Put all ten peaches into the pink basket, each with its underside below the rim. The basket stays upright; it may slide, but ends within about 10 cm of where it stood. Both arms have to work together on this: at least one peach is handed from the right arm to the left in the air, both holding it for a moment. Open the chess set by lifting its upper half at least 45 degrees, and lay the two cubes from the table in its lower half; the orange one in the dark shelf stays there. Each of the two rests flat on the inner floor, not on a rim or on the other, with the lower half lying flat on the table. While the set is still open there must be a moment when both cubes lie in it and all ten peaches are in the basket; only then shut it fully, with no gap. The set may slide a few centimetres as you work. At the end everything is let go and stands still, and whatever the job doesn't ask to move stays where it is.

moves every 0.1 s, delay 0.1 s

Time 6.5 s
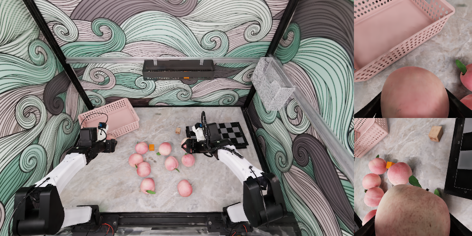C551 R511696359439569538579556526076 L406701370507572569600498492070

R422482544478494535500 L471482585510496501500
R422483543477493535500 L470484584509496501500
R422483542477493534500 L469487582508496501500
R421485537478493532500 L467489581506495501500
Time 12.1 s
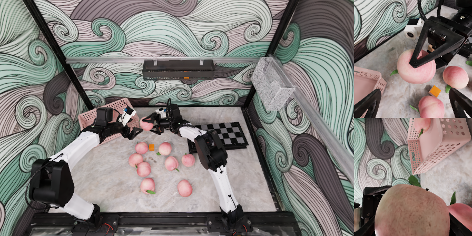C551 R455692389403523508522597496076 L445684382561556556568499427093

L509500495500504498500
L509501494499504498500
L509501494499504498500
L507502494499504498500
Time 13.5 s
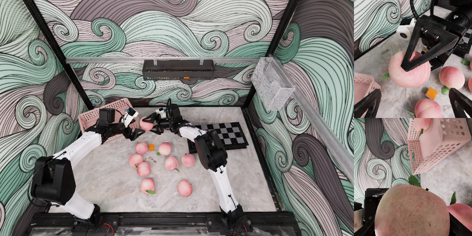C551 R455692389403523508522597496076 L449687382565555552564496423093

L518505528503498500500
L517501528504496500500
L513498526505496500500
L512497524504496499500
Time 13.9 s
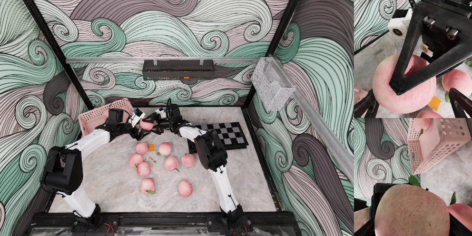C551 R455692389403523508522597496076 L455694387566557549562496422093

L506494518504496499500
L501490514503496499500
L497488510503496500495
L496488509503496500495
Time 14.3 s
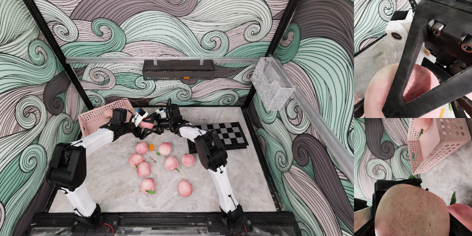C551 R455692389403523508522597496076 L458696389566556550562496422093

L496488508502496500490
L497488508502497499490
L497488507502497499490
L499488505502498499490
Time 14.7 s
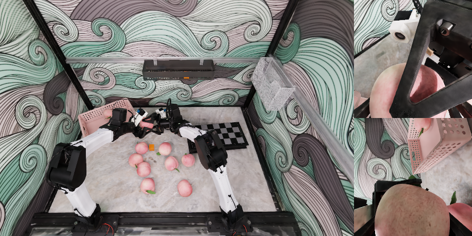C551 R455692389403522507522597496076 L457696390565556552564498423080

L500488505502498499490
L501488504501499499490
L500488504501499499490
L500489504502499499490
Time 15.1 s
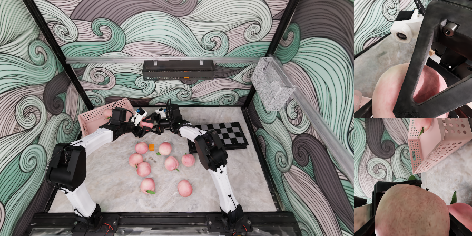C551 R455692389403522507522598496076 L457695391564556552564498423074

L501490504502499498495
R501502500 L501491503502499498495
R501502500 L501491503502499498495
R501502500 L501492503502499498505
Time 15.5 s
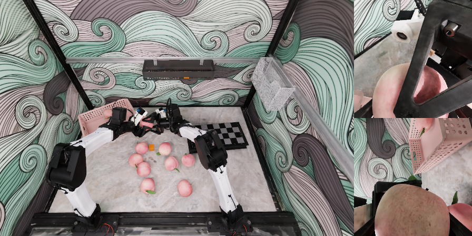C551 R455691389403522508521598496076 L457695391564557552565498424074

R501502500 L501492503
R501503500 L501492503
R501503500 L501492503
R501502500 L501493503
R500503500 L501492503
R500503500 L500493502
R500503500 L500493503
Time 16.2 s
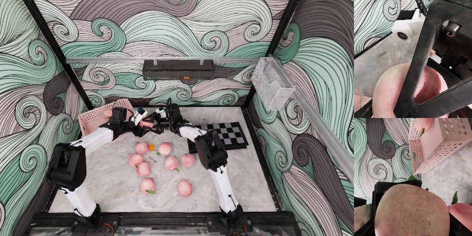C551 R455691389403522508522598496076 L457695391564557552565497424074

R500503499 L500493502
R500503499 L500494502
R500503499 L500494502
R500503499 L500494501
R500504499 L501494501
R500504499 L501495501
R500504500 L501495501
R500504500 L501495501
R500504500 L501495501
R500504500 L501495501
R500504500 L501495501
R500504499 L501496501
R500504499 L500496501
R500504499 L500496501
R500504499 L501496500
R500504499 L501496500
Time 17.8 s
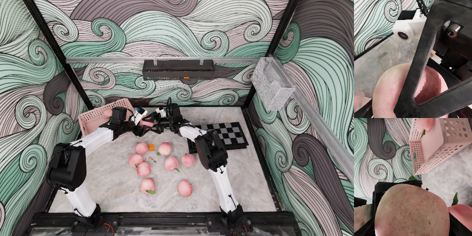C551 R455690390403522509521598498076 L457694391564556553565498424074

R500505499 L501497500
R500505499 L500497500
R500505499 L501498500
R500505499 L501498500
R500506498
R500506498
R500506498
R500507498
R500507498
R501507498497500499519
R501506498497500499519
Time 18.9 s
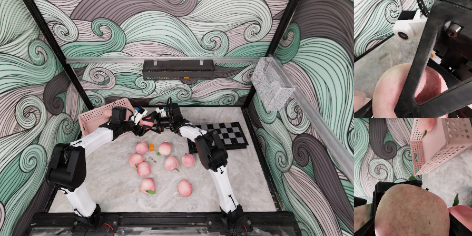C551 R455690390403521509521598499079 L457693392564555554566497425074

R501506498496500499512 L500502499
R501508496494500499500 L498510499500501503500
R506506495493500498500 L498511499500501504500
R511502495493500498500 L498511499500501504500
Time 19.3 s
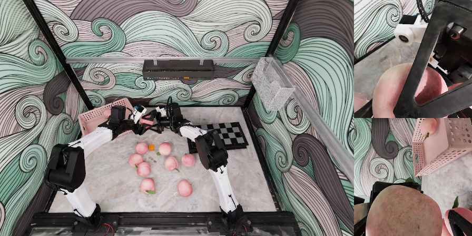C551 R455689391402520510520598503094 L457691392565553554566496425074

R524497494492500498500 L487500495499497504500
R535491491492500499500 L476490491498493503500
R543490491492502499500 L454495497497482503500
R550494495491506499500 L427506508496471503500
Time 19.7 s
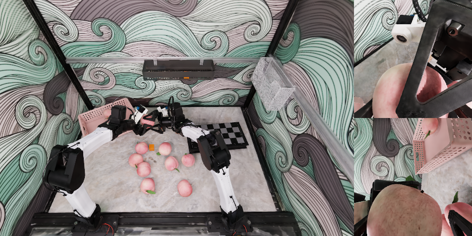C551 R458685388402520508520598505095 L459687389568551552562497422074

R567506498489515498495 L402523524494459504500
R577510498489522498495 L395539531490454503500
R578495489496528500490 L406563525482455502500
R576472489506533503490 L412576520477456500500
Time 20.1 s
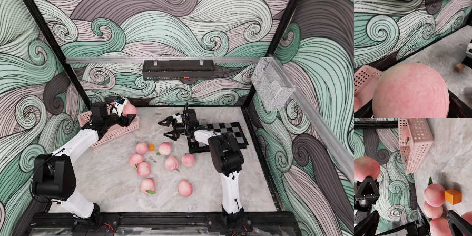C551 R481697383407530519527595485089 L432675400546541579585505448074

R578467491511536503490 L410581521476455499500
R580473495512538503490 L406582521476454498500
R585483498510540503490 L402575522478453498500
R586488497509541503490 L403569521480453497500
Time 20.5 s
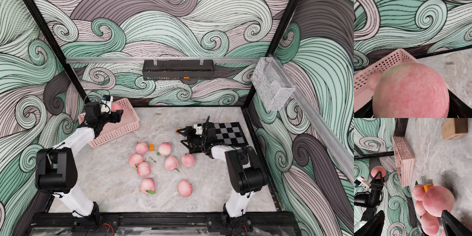C551 R506700374420535549526593475074 L408682410516544588599499483074

R586489496509540502490 L405568519481453497500
R586487496510540502490 L405571515480453496500
R588487495510540502490 L410582510478454496500
R589490493510540501490 L413592504476455495500
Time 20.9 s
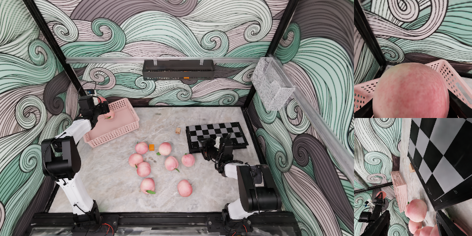C551 R534707367447539575518592465060 L381683424482542589597494522074

R581491494510537501490 L431610493475460495500
R572491496510533501490 L447623484474465494500
R555489500511525501490 L466625476474472495500
R543488504512519501490 L476617474476477496500
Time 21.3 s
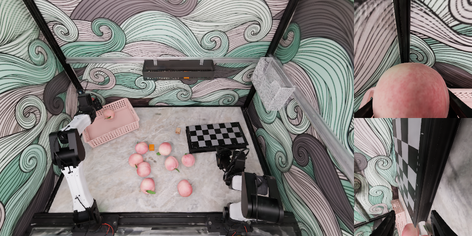C551 R558714360478542588508591459045 L361695432457545578585490552074

R525484507512512501493 L483600472478482497500
R514478509512507502500 L487585474481485498500
R508471511512504502500 L490573474481488499514
R507473511511504502500 L493572472479490499513
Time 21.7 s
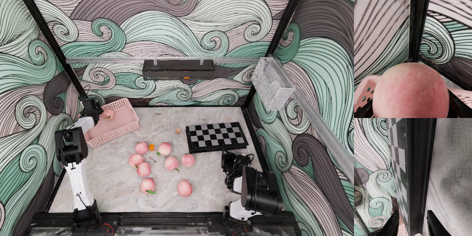C551 R565717359488541590506591459037 L357706432450548572578488562075

R506475510510504503500 L495572471478492499508
R506475510510503503500 L496570471478493499500
R505477509509503502500 L496570472478493499500
R504481508508502501500 L496570472478493499500
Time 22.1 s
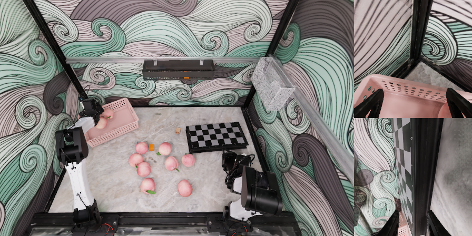C551 R566715359490538592503593462037 L356706432449548571577488563086

R501487506505501500500 L496570472478493499500
R501493504 L498566473479494498500
R500497503 L500554475481496498500
L501538478485497498500
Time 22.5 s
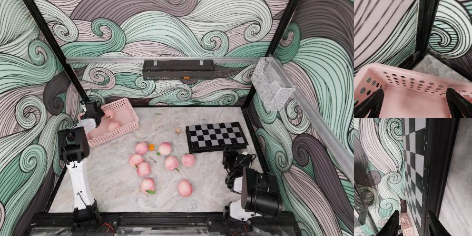C551 R567711361491532594502595468037 L355716429446553565574493567086

L502522484490499499500
L502513490493500499500
L502508494496500499500
L502503498
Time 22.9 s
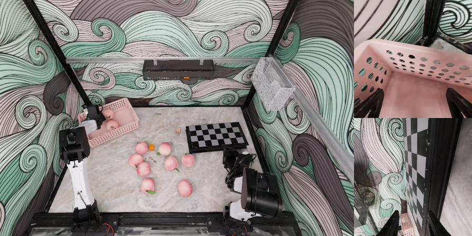C551 R567711361491532594502595468037 L355723425445560558573499569086

hold
hold
hold
L500498501
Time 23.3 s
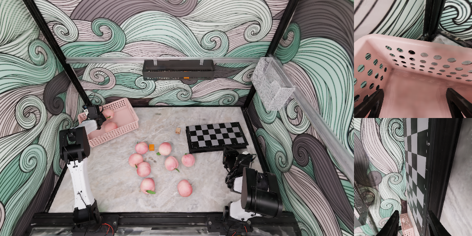C551 R567711361491532594502595468037 L356724424445561558573500569086

L500498501
L500498501
hold
hold
hold
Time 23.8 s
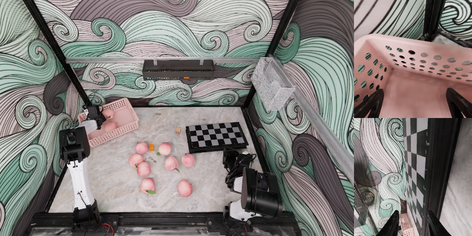C551 R567711361491532594502595468037 L356724424445561558573500569086

L500498501
hold
L503483498
L506468494500501500500
L513447487498502499500
L519425481499503498500
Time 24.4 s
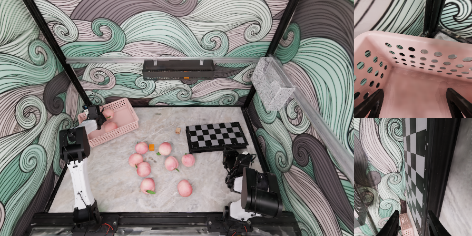C551 R567711361491533594502595467037 L357724423446563556573501569086

L534415470499504497500
L546421458497505496500
L559452445493507494500
L566480437490507493500
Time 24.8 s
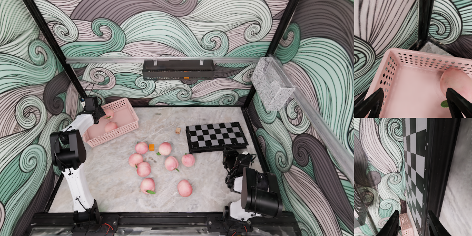C551 R567711361491533594502595467037 L367700415449563559576500565086

L566500433488507493509
L566504433488506493509
L564500435490505493505
L563495435492504493500
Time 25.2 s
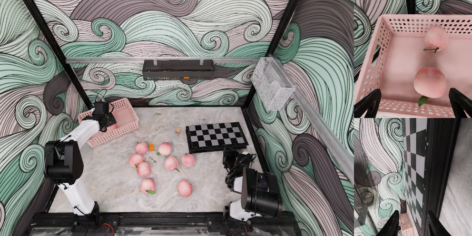C551 R567711361491533594502595467037 L390699395459573554582503557093

L561494435492504494500
L559497433492503494500
L557500432491502495500
L556502430490502495500
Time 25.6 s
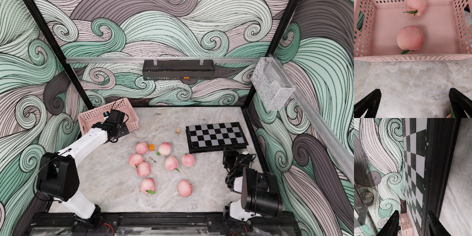C551 R567711361491533594502595467037 L414699377470580552587501549093

L554502431490501495500
L553502430490501496500
L541513440490499496500
L530524450491499497500
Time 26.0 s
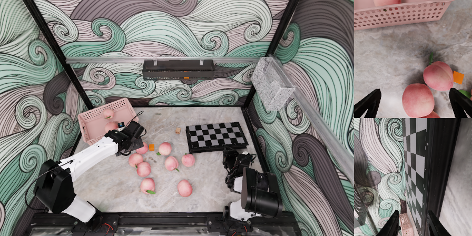C551 R567711361491533594502595467037 L437700358480586547591499540093

L511531469492497498500
L500531484494496498500
L498520495497497498500
L499511498
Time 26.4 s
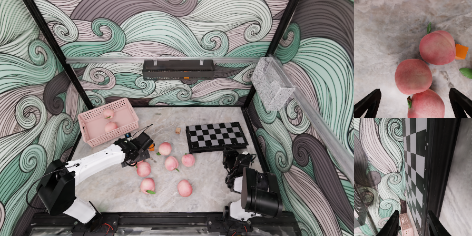C551 R567711361491533594502595467037 L443709348481589541592501540093

L499503500
L498501499
L496502498
L496502497
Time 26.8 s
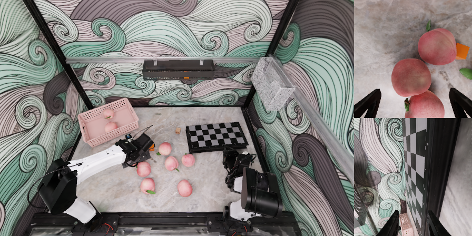C551 R567711361491533594502595467037 L444710348482589542591499541093

L496502497
L497501497
L498500498
L498500498
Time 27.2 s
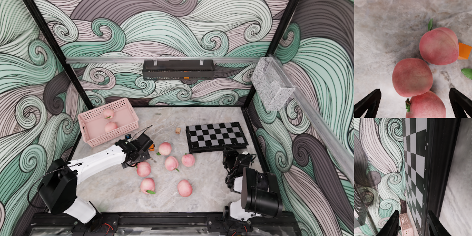C551 R567711361491533594502595467037 L443711348482590541591499541094

L498500498
L498499498
L499499499
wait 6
L499506502
L497513503
L494525504
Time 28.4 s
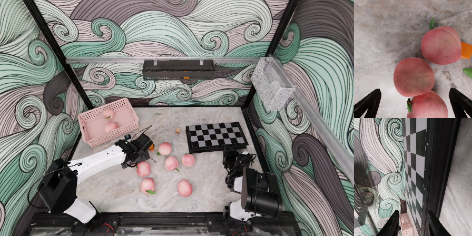C551 R567711361491533594502595467037 L442712347481590540591500542094

L495532507
L499533509
L503532511
L504529511
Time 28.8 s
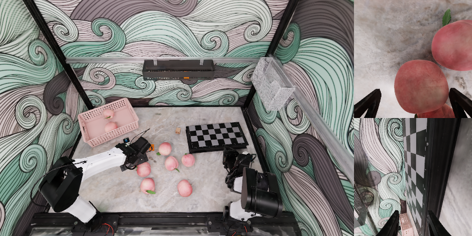C551 R567711361491533594502595467037 L439720348480590539590501544094

L504526511502502499500
L504517508
L504509506
L503503503501503500495
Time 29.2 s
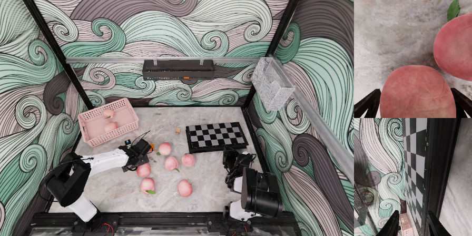C551 R567711361491533594502595467037 L439726349481590540590500544094

L503500502500503501495
L502500501500502501490
L502499501500502501490
L502496501500502501490
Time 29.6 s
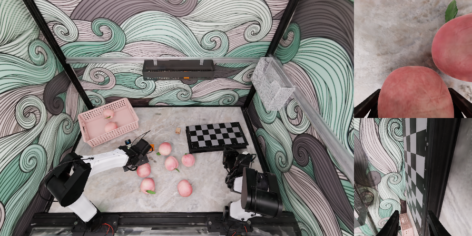C551 R567711361491533594502595467037 L440726350481590540590499544084

L502494501500502501490
L502494502500502501490
L502494503500502500490
L503494503501502500490
